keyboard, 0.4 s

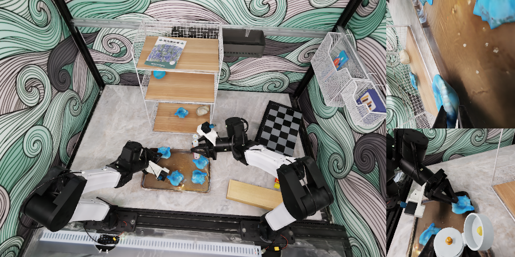R 11 733 405, -94 32 9, 17 20 97, 27. L -148 846 418, 54 61 58, -41 79 -45, 12. Camera 894, 1 83 56, 100 -1 0

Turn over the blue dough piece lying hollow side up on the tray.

R> x27 L> d5 r10 w4 i3 l3 x12
